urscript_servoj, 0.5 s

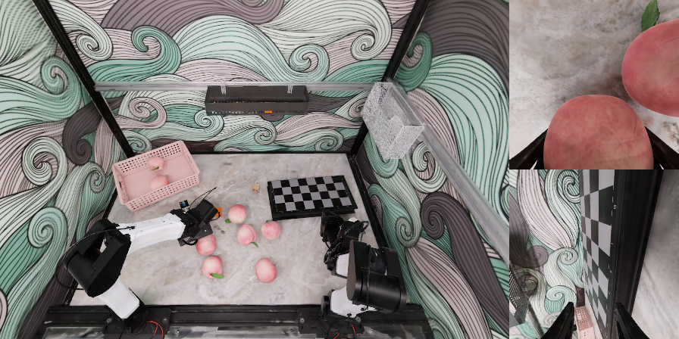R joints -16 86 10 56 -19 83, 338 -337 83, 94 9 -33, -32 -3 -95, 37. L joints -36 97 53 -34 -23 -60, 294 167 35, 39 20 -90, 43 -90 -1, 78. Camera -124 -68 902, 65 0 -76, 0 -100 0
servoj([-0.2735, 1.4986, 0.1664, 0.9736, -0.3398, 1.4531]) # right
rq_move(156) # right
servoj([-0.6354, 1.6934, 0.9185, -0.5872, -0.4060, -1.0442]) # left
rq_move(45) # left

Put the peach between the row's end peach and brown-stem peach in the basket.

rq_move(157) # right
servoj([-0.6389, 1.6903, 0.9396, -0.6049, -0.4075, -1.0285]) # left
rq_move(62) # left
